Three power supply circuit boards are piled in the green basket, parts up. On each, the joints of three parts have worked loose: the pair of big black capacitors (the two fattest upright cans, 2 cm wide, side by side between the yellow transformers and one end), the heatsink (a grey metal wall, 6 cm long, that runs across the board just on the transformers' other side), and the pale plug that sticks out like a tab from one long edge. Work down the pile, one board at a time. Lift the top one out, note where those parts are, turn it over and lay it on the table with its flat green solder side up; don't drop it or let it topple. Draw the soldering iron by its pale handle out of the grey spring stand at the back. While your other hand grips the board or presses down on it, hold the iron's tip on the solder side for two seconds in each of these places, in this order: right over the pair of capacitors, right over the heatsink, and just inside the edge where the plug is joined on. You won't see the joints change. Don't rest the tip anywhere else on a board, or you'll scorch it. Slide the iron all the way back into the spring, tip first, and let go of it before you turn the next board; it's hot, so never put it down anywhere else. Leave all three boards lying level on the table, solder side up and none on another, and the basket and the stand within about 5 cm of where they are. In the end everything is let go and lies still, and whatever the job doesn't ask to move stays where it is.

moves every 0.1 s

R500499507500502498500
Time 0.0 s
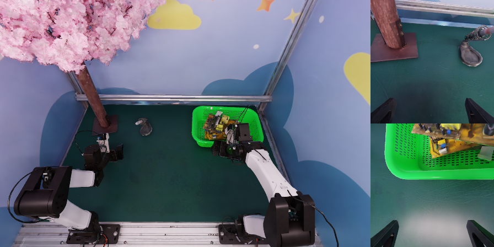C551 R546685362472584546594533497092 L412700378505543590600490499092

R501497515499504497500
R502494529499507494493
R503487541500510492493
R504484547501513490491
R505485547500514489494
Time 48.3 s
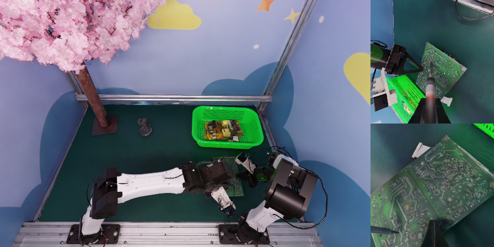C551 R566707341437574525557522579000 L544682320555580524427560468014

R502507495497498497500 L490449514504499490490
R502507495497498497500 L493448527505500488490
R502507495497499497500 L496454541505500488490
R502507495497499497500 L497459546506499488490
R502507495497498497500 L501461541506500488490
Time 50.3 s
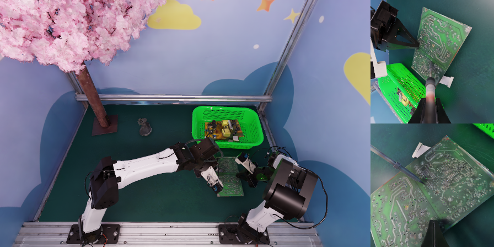C551 R566707341437574525557522579000 L536682339554582521425558467014

R502507495497498497500 L512476512506499492490
R502507495497498497500 L511476512506499492490
R502507495497499497500 L510477510505499492490
R502507495497499497500 L509480509505499493490
R502507495497498497500 L506484506504499495490
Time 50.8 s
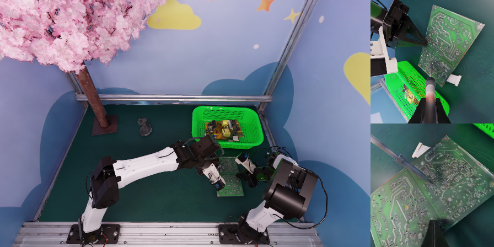C551 R566707341437574525557522579000 L538678341558578523428562469014

R502507495497498497500 L503490503503500497490
R502507495497498497500 L501493502
R502507495497499497500 L500495500
R502507495497499497500 L499496500
R502507495497498497500 L499496500
R502507495497498497500 L499496499
R502507495497498497500 L499496499
R502507495497499497500 L499496499
R502507495497499497500 L499496499
R502507495497498497500 L499496499
R502507495497498497500 L499497499
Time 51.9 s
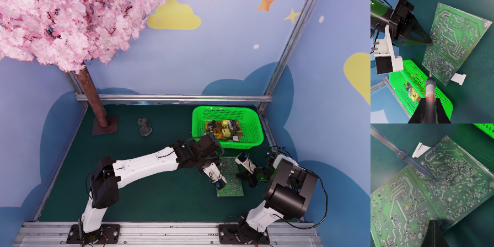C551 R566707341437574525557522579000 L539677342559577525429564470014

R502507495497498497500 L499497499
R502507495497498497500
R502507495497499497500
R502507495497499497500
R502507495497498497500
R502507495497498497500 L500502500
R502507495497498497500
R502507495497499497500
R502507495497499497500
R502507495497498497500
R502507495497498497500 L500507502499500501490
R502507495497498497500 L500512504499500502490
R502507495497499497500 L500512504
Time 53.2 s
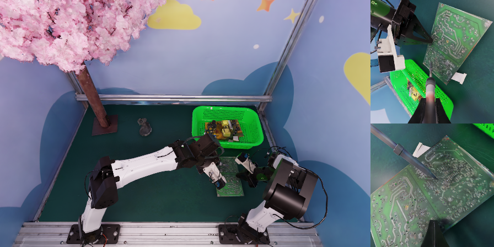C551 R566707341437574525557522579000 L539676342559577525430564470014

R502507495497499497500 L501515504498500503490
R502507495497498497500 L502518503498500503490
R502507495497498497500 L503522502498500504490
R502507495497498497500 L503527502497500504490
R502507495497499497500 L502530502497500505490
